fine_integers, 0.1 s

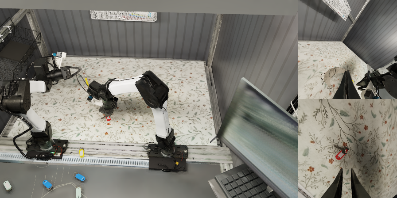R 194 11 73, 31 11 -94, 91 -30 27, 20. L 333 181 238, 47 -88 -4, -72 -40 57, 1. Camera -612 -248 1045, 68 4 -73, 6 -100 0
19426,1118,7330,24058,17914,4901,1992,33319,18075,23824,16795,-4104,11051,120

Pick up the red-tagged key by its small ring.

19016,1673,7418,23129,18692,5666,1898,33320,18056,23844,16790,-4113,11052,0
